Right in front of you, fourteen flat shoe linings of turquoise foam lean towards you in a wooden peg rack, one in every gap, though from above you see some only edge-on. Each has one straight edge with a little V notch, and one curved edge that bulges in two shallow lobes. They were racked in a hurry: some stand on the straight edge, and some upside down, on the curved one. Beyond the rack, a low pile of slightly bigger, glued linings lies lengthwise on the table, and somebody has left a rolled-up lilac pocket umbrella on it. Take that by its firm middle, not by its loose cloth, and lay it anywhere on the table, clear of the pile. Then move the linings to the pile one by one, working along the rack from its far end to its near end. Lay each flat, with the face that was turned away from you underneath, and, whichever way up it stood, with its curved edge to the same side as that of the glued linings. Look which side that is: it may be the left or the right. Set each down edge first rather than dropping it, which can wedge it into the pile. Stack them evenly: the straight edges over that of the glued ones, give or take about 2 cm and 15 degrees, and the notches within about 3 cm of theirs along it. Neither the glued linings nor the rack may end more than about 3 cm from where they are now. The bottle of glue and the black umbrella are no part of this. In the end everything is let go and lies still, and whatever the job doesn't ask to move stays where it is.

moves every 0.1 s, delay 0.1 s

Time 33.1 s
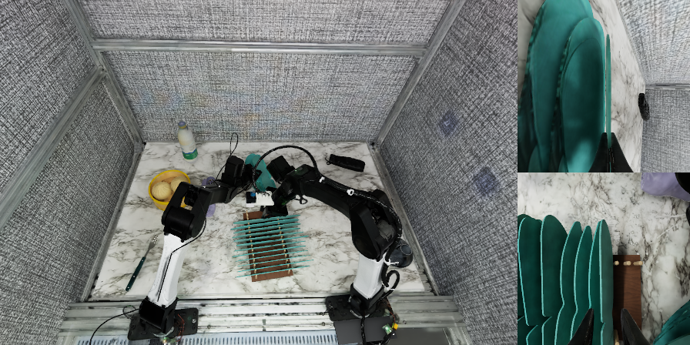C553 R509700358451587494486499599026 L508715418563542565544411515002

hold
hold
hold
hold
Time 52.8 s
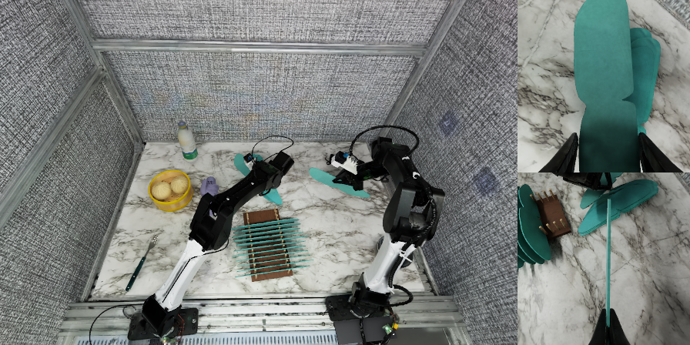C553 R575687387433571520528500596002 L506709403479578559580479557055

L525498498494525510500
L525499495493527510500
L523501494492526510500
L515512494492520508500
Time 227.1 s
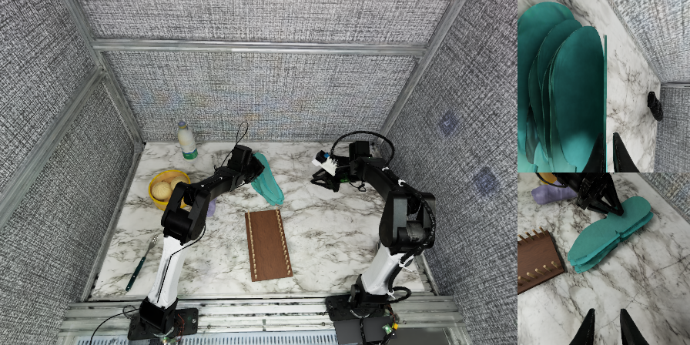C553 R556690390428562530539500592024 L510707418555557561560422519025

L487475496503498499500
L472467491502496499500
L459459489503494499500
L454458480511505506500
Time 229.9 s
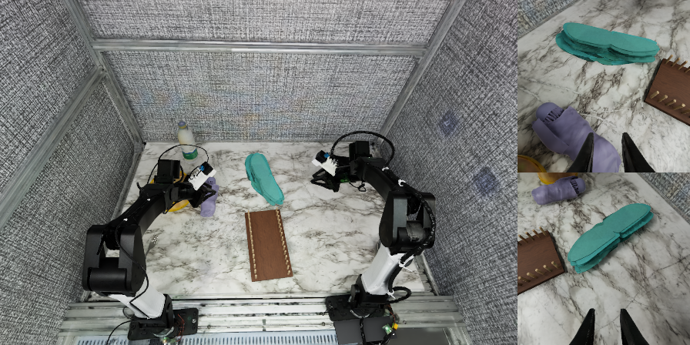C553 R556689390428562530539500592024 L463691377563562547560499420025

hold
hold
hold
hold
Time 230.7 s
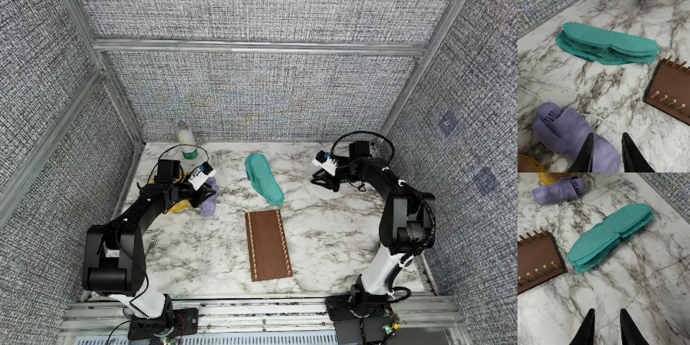C553 R556689390428562530539500592024 L463691377563562547560499420025

done
